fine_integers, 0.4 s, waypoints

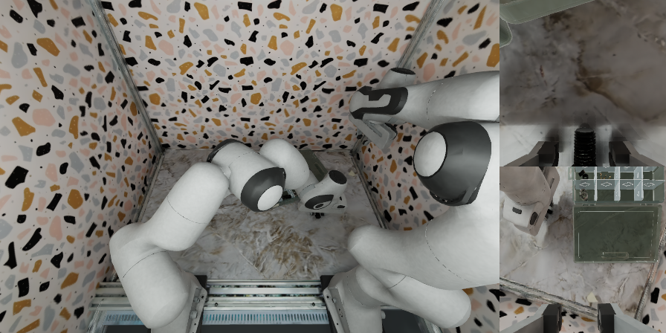R 502 -404 322, 0 1 -100, 94 33 1, 27. L 328 -263 15, 0 0 -100, -6 -100 0, 38. Camera -131 68 894, 65 -1 -76, 0 -100 1
50209,-40397,32248,-18158,-25635,-110,2726,32781,-26295,1484,31392,-977,8,3772

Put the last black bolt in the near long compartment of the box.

50214,-40392,32246,-18152,-25635,-106,2772,32780,-26293,1482,31382,-961,-19,664
